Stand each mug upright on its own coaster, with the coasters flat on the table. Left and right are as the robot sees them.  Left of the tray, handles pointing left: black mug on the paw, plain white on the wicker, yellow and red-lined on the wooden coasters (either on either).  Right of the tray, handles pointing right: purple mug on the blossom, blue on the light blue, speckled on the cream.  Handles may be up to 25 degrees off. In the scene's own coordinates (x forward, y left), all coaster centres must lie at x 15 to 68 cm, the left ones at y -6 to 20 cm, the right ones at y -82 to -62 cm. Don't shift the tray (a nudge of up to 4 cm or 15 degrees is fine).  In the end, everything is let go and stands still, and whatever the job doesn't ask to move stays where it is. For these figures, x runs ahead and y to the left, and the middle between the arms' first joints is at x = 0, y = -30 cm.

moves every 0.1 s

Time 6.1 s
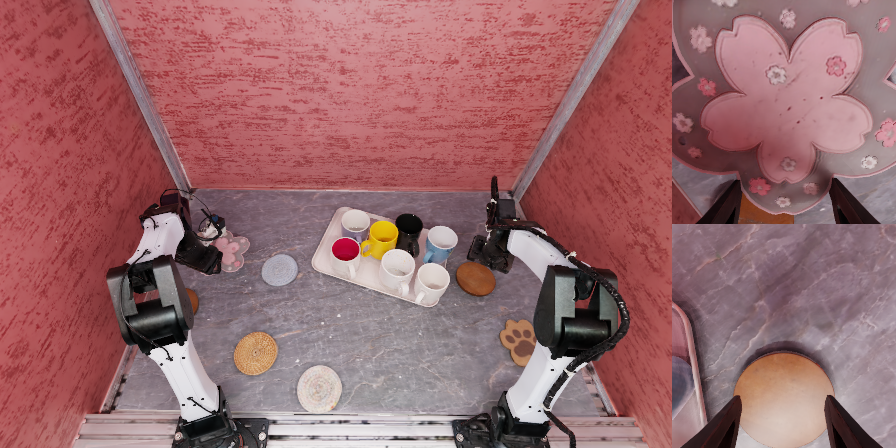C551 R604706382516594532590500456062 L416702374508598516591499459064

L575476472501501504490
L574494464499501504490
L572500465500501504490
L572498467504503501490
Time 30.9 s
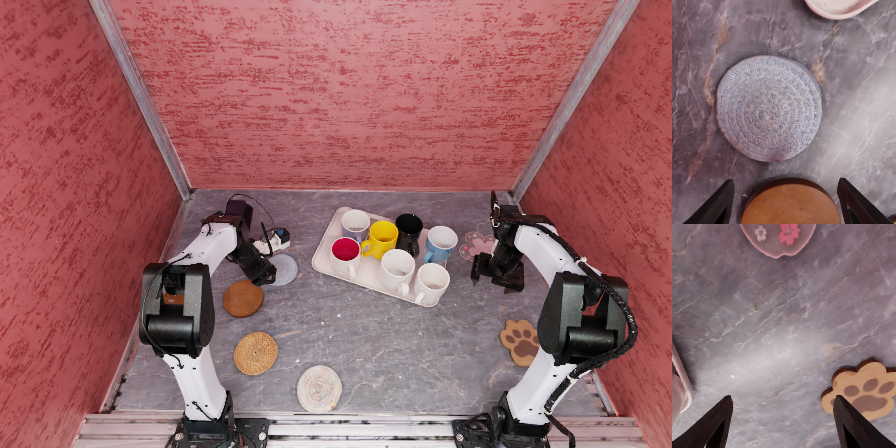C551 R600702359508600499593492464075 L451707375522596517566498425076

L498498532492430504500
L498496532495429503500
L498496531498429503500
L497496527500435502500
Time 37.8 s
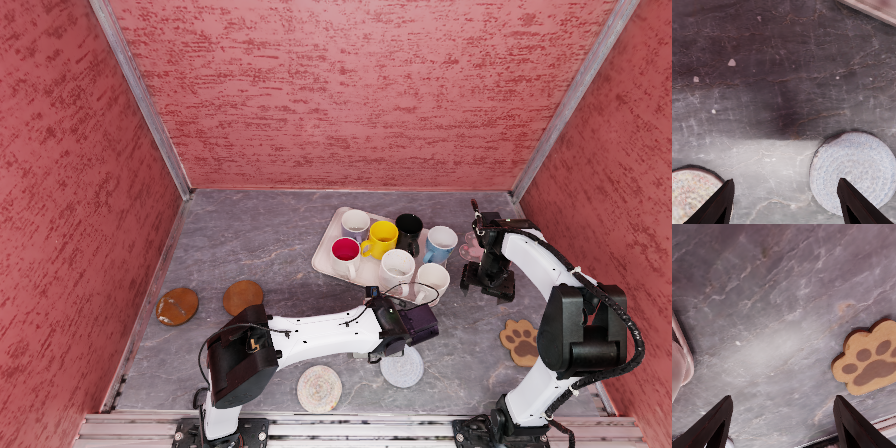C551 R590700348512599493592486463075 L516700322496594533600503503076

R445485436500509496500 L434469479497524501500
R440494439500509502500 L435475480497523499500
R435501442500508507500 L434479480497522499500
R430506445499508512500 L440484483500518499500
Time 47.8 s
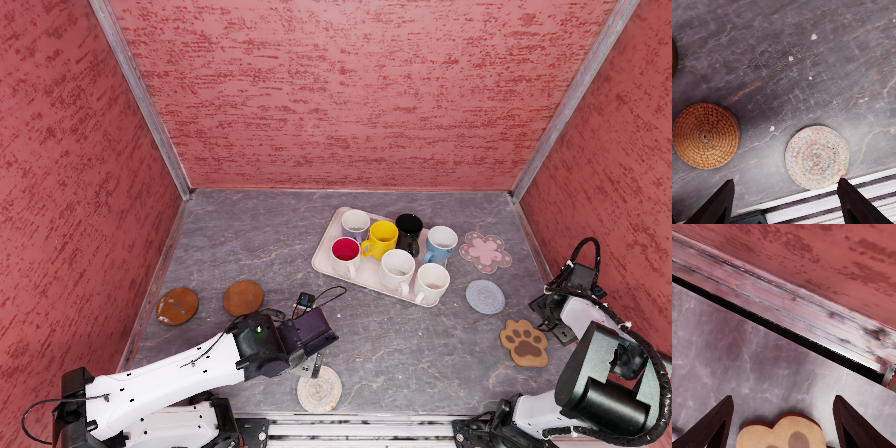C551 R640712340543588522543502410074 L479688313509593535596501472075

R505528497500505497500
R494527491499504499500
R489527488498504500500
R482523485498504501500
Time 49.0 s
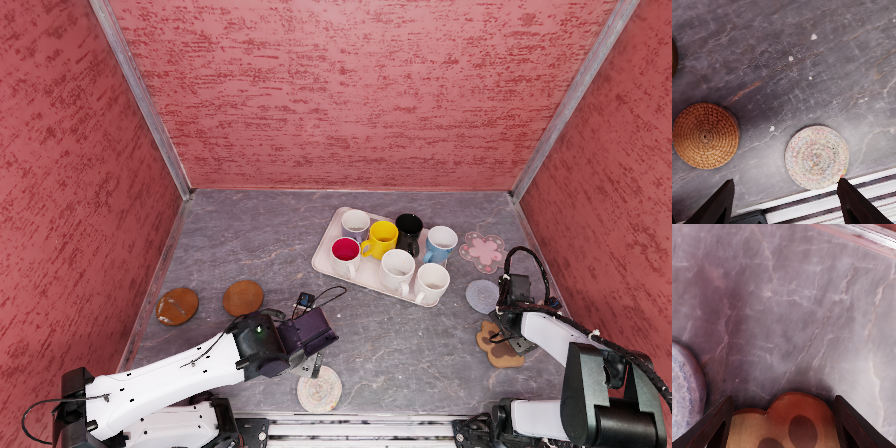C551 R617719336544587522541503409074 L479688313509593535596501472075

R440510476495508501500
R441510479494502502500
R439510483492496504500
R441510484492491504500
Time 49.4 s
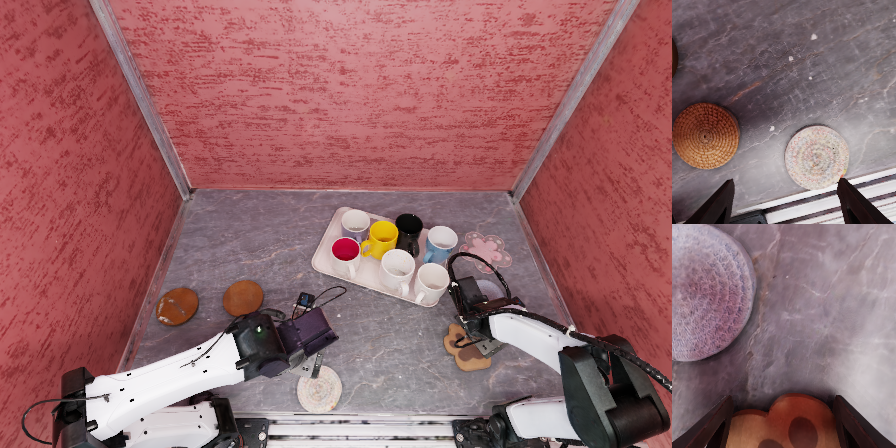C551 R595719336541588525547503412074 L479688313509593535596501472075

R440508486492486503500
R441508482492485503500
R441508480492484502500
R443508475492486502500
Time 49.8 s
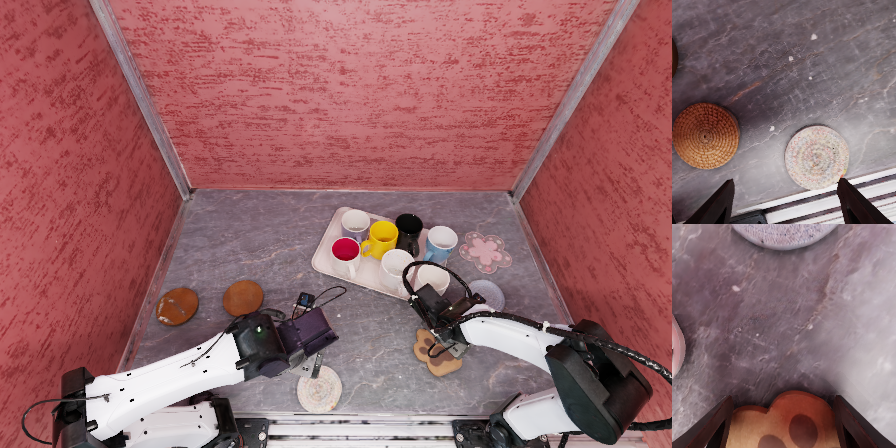C551 R570719335529590532567504426074 L479688313509593535596501472075

R446509471491487501500
R450508468491490501500
R455508466491492500500
R463508468491494499500
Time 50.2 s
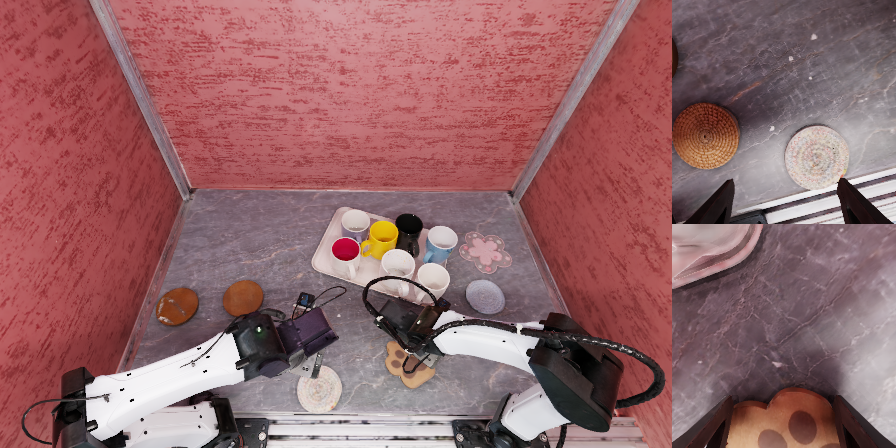C551 R549718329520592534579505439074 L479688313509593535596501472075

R471508470492495498500
R484508474492497495500
R494508476493497493500
R508495482493499491500
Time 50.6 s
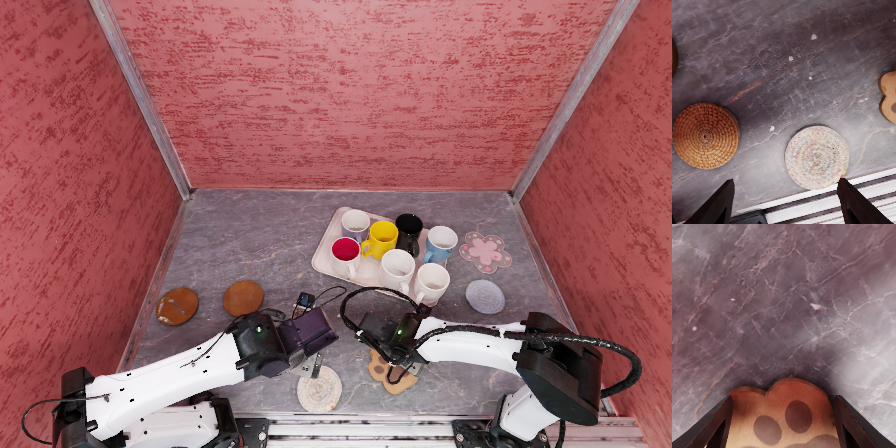C551 R540718324517593532583504445074 L479688313509593535596501472075

R518483486493500490500
R523466498494502490500
R526453507496503491500
R533447528498509490500 L500501499499499500500
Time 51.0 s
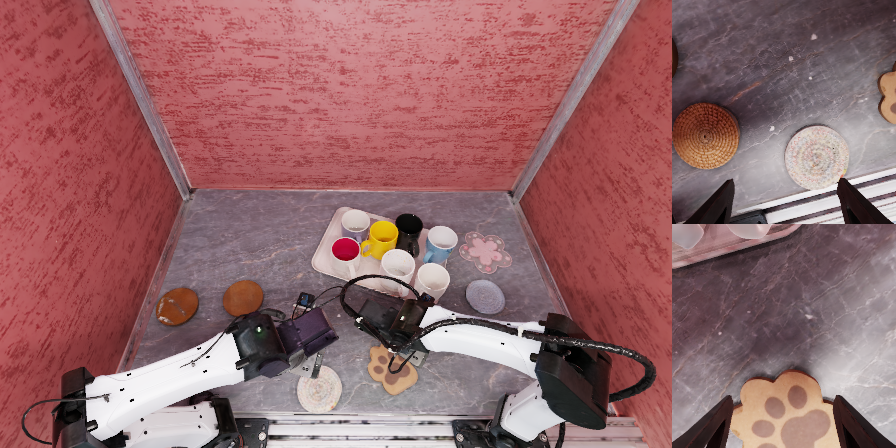C551 R541706327518593531582503442074 L479688313509593535596501472075

R540447543500513488500 L499501498
R548453555501518486465 L506497495495498500500
R552459558500521484465 L513493492492497499500
R555475559497521483482 L529500485487495499500
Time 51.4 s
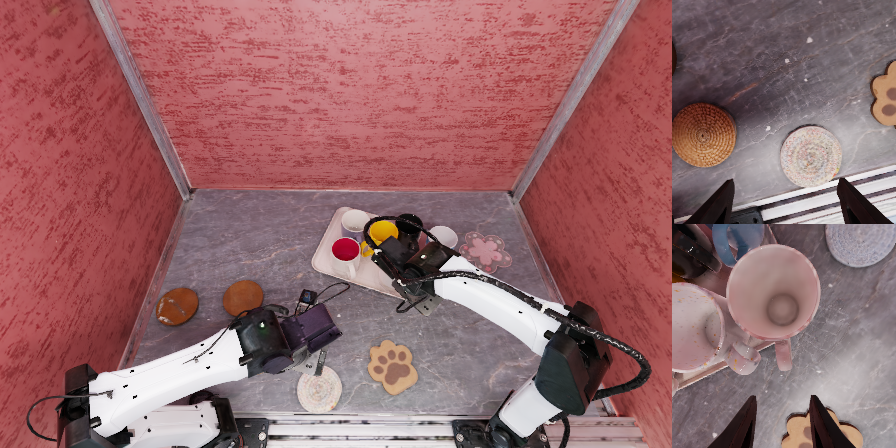C551 R549689347525591533569507428040 L481686313510593534596500474075

R556485561496520483500 L540512479482495500500
R558496562494516485500 L552523470477494503500
R558502562493513488500 L559527466475493505500
R553504555494509492500 L565526463474490504500
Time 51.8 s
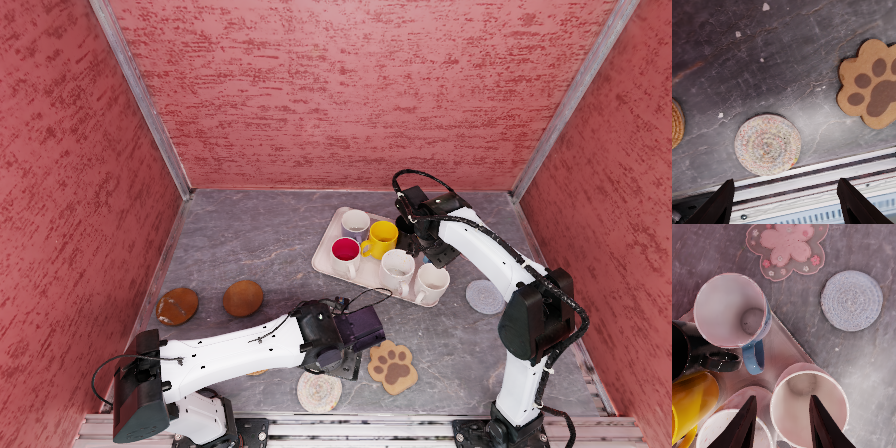C551 R568682375539588526548504413040 L500691307505599515597498477075

R546505548495506494500 L565526461474487505500
R533508531495504495500 L562527462475486505500
R524513520495503496500 L559528463477486506500
R512516505494501496500 L547526467480489506500
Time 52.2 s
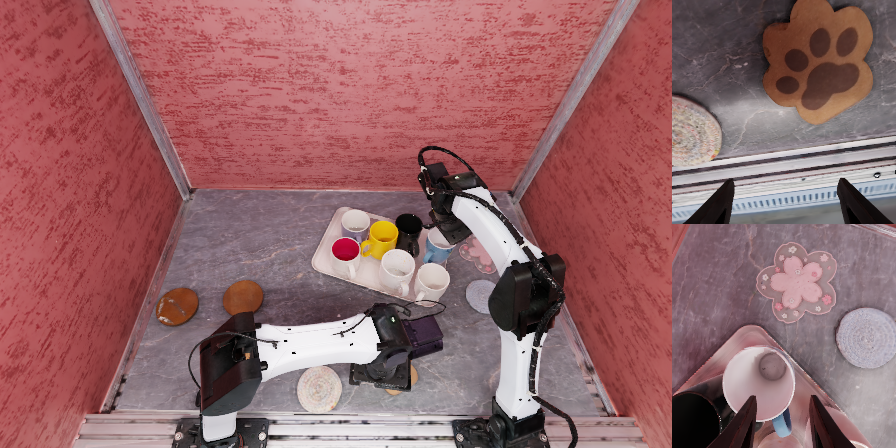C551 R579681388541588525542506410040 L524699299504600496599496488075

R507515498493500496500 L538524471484492506500
R504513496493499496500 L522520477488495506500
R503512496494499496500 L511519482491497506500
R503513495494500496500 L500515485493498507500
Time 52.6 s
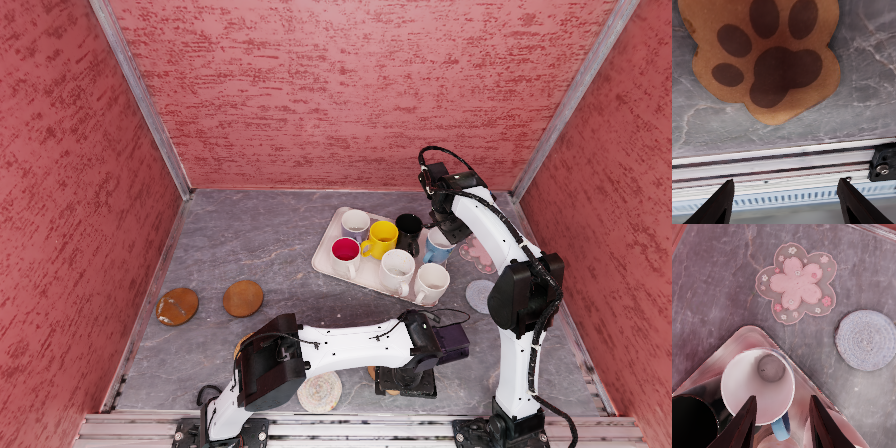C551 R579682388541588524543505410040 L534704296503599488600496492075

R503513495494500496500 L495511487495499506500
R504512495495500497500 L494507488495499506500
R503508496496500497500 L493506488496499505500
R502504497 L492506489496499505500
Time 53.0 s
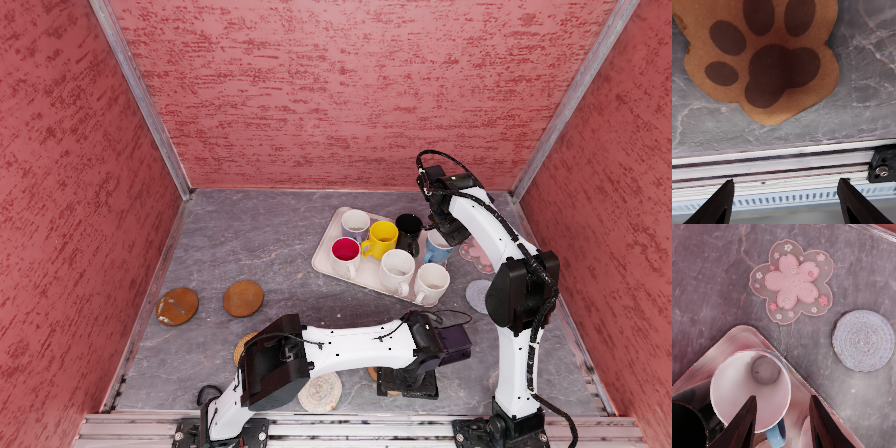C551 R580684388543588521543501410040 L535705295503599488600496492075

R502503497 L492507489496499506500
R502503498 L492507490496499506500
R501502499 L493507493497499505500
R500502499 L496503497498499502500
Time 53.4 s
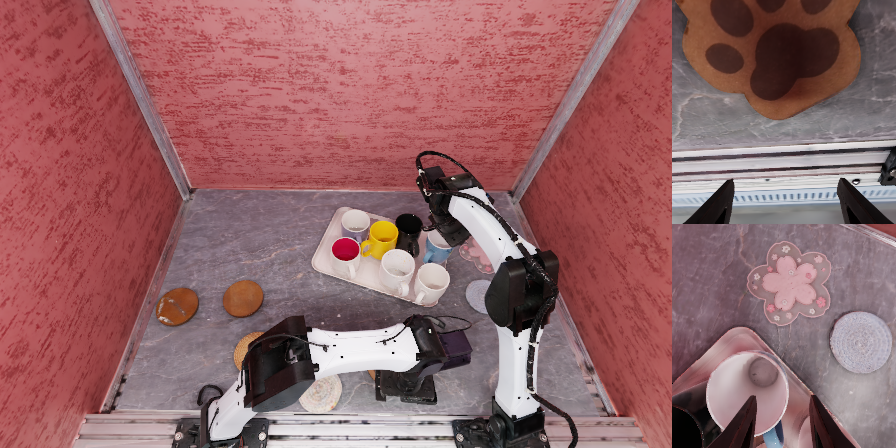C551 R580685387544587521543500410040 L533707293498599484600500493075

L498500499
hold
hold
L498500501
L498500501
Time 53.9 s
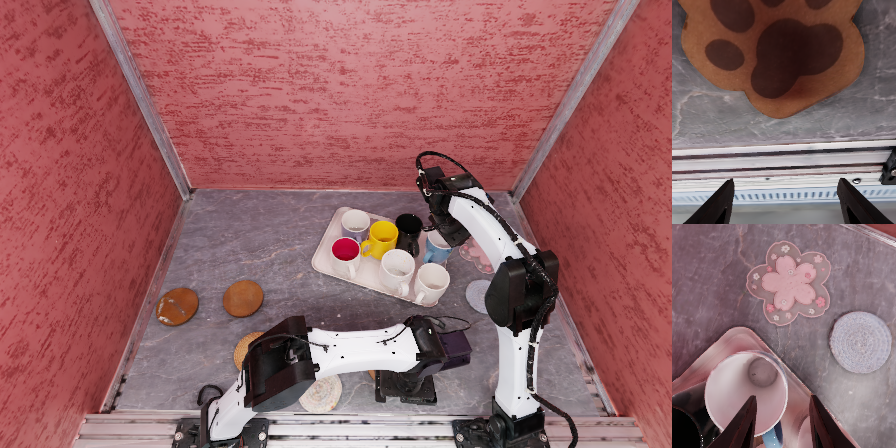C551 R580685387544587520543499410040 L533707293498599484600501493075

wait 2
L501498501
L501497501
L502497501
R500512506503500501500 L504507499501502497500
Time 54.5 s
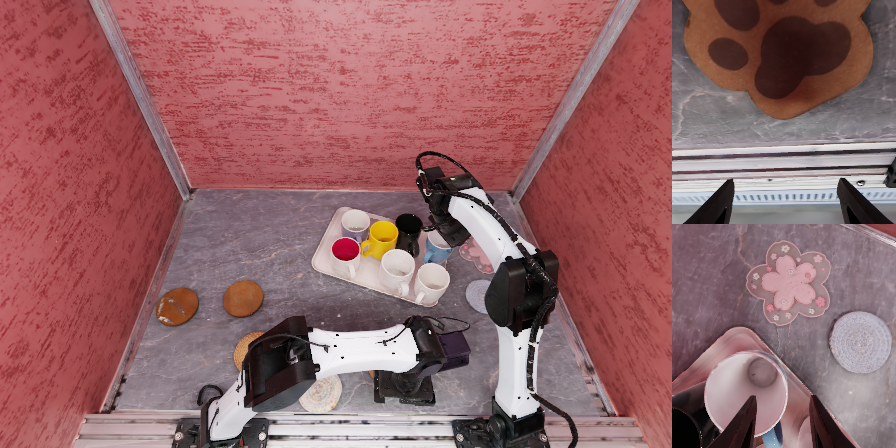C551 R580685387544587520543499410040 L533708292497599484600501493075

R500524512506500502500 L506518498501503495500
R501534511505500502500 L503526499501503496500
R501532512506500502500 L502528500500504497500
R502523511506500502500 L504522505500504497500
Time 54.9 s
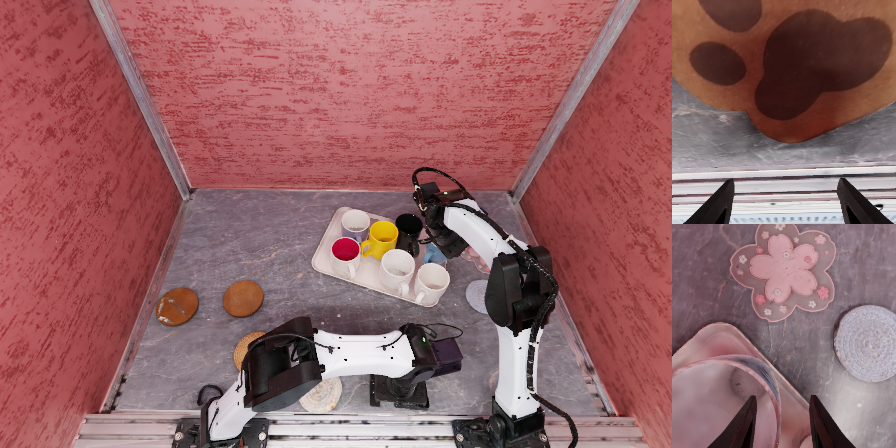C551 R581698386545587518543496410040 L531715292498599484600501492075

R502519508505500502500 L503519510500504499500
R502510507504500502500 L502516516
R501505505503500502500 L500515521500502502500
R500501504502500502483 L501514527500497503500
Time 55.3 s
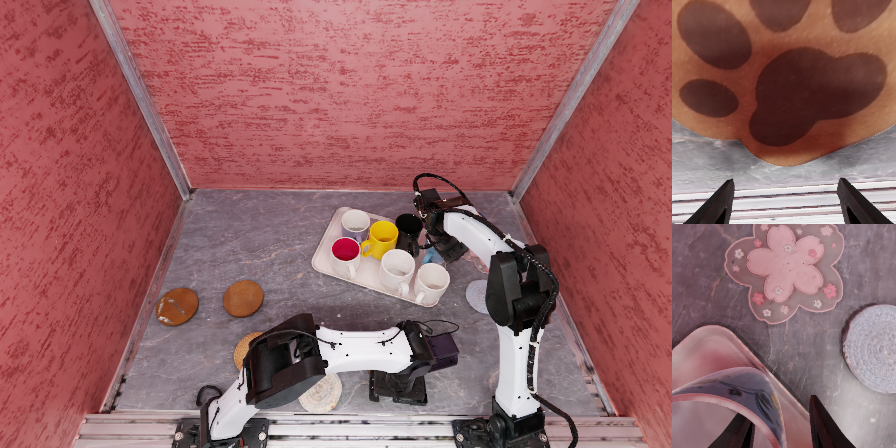C551 R582703387545587519543497410036 L531718296499599484600500491075

R499500503502500502483 L504511529500493502500
R499500502501500502468 L504507534501483501500
R500500501501500501476 L500505538501475501500
R501501498499500501486 L492506545500471501500
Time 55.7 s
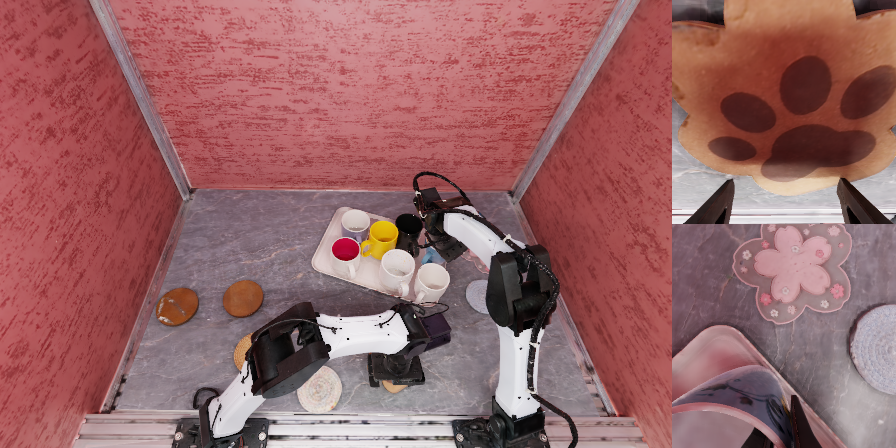C551 R581703388544587521544500410012 L532718305502599483600499507075

R503502495497501500488 L485506551500471501500
R506491493496500500488 L477507552499475501500
R508480491494500499488 L471507548499479501500
R510463496494498500490 L464507546500482502500
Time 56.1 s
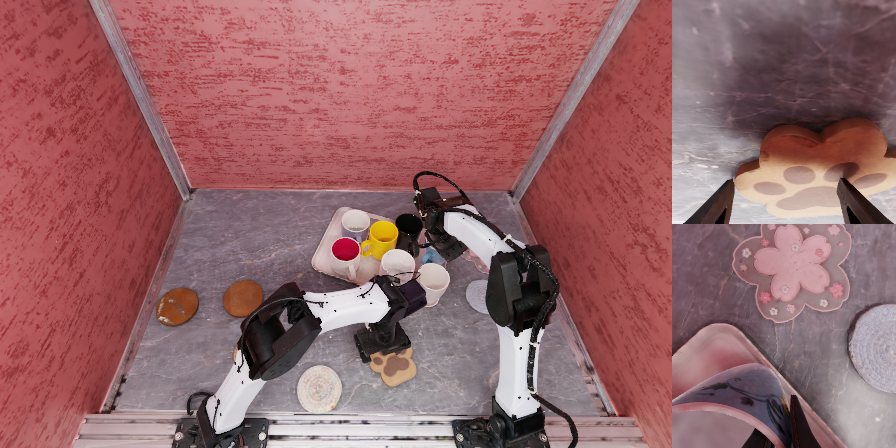C551 R581701388544588520545497411012 L526718321509598482594498533075

R512447501496497500490 L458507545501484503500
R515440515501489502490 L455506544501484504500
R514438527506480505490 L453506543501484504500
R517445530507465507490 L452506540501484504500
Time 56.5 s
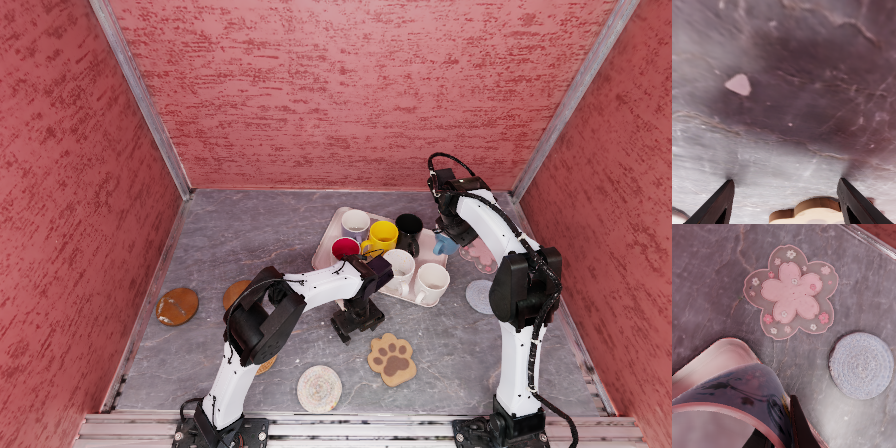C551 R588690391542589520554493416011 L512720335510598482586500551075

R520447531508452508490 L455501537502485502500
R515450519508441508490 L453501534503489502500
R507450509509434507490 L451501532502492502500
R494456497509429505490 L447501527502504502500
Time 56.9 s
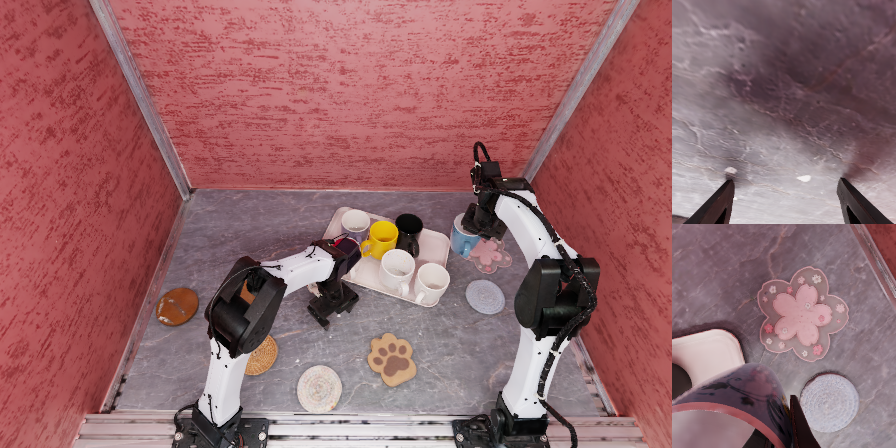C551 R599686391523593528587494451011 L498720346513598484577500564075

R485463492510425504490 L445501522502514502500
R481472489511424504490 L443501518501525502500
R483476487512425506490 L441501516500533503500
R490477487514428508490 L443501519500537503500
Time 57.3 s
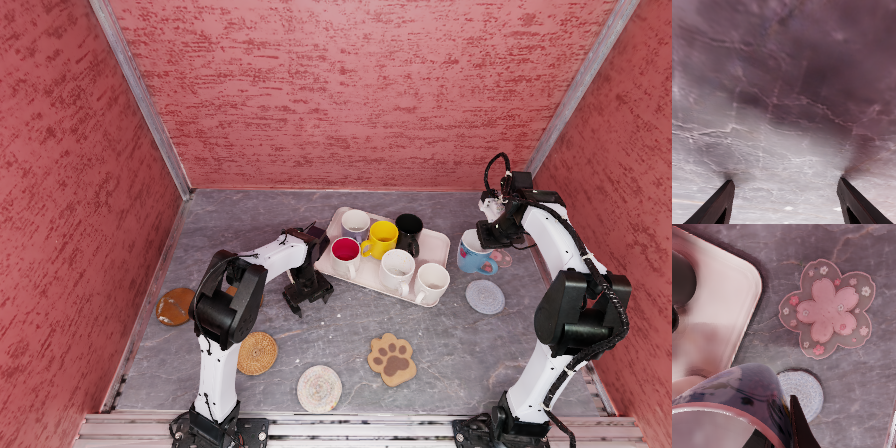C551 R599687382496596529599499516011 L481720353511598484587499550075

R494477486515430510490 L446501522499538502500
R494477482516433511490 L455501532498528502500
R493480480516435512490 L460504538498518503500
R493485484516442513490 L465506543499505504500
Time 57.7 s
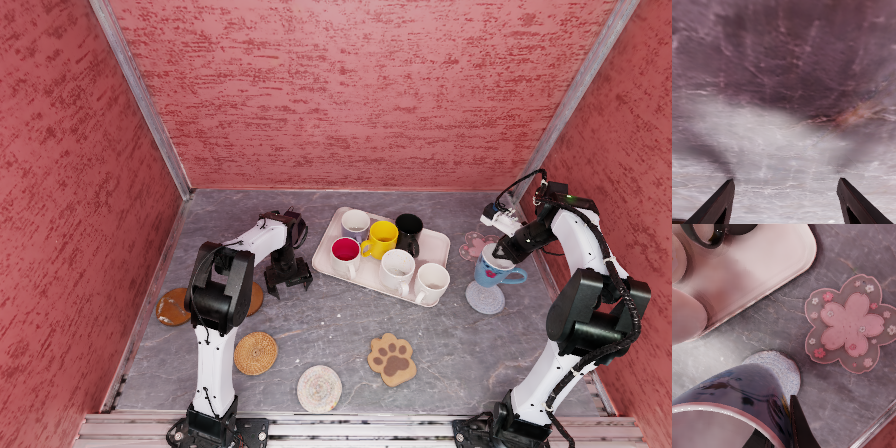C551 R605688375473593524573504568011 L467719366507598484595498531075

R494490489515449513490 L468506545500495504500
R494494496513465512490 L469506546503487505500
R492494500510478511490 L469506547505481506500
R489488504509488510490 L471507538504479507500
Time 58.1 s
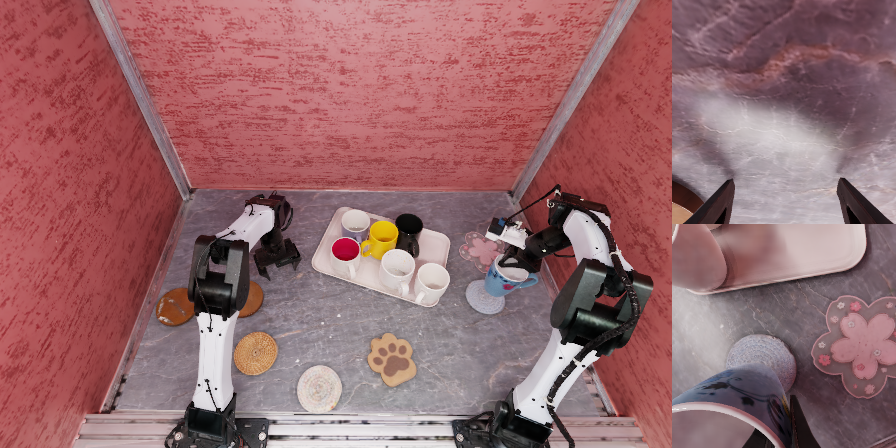C551 R608693372462591517547503588011 L459718381507599492590497543075

R487483506508494509490 L473507533503479507500
R486480506507497509490 L477508521501483506500
R486479506507499509490 L480508513499487505500
R486479506506499509490 L486497503497492504500
